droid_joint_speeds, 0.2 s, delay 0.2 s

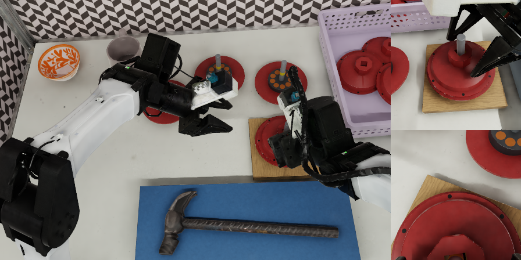R joints 26 95 53 -4 -1 0, 386 -111 81, 60 31 -74, 46 -89 0, 76. L joints -21 116 92 -39 49 55, 393 22 148, 1 -81 -58, -100 -2 1, 51. Camera -3 -6 847, 46 11 -88, 6 -99 -10

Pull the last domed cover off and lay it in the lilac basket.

[-0.01, 0.00, 0.00, 0.00, -0.03, -0.03, 0.19, 0.00, 0.00, 0.00, 0.00, 0.00, 0.00, 0.46]
